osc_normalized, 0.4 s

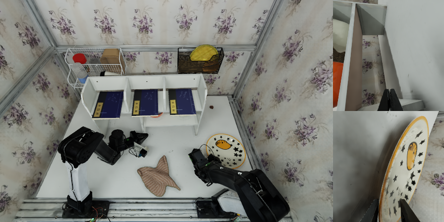R 224 -331 27, 55 -58 -60, 43 -42 80, 28. L 365 54 56, 56 -79 -24, -17 18 -97, 0. Camera -138 -65 864, 65 0 -76, 0 -100 0

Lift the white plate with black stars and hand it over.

[0.000, 0.000, 0.000, 0.000, 0.000, 0.000, 0.38, 0.000, 0.001, 0.000, 0.008, -0.004, -0.005, 1.00]
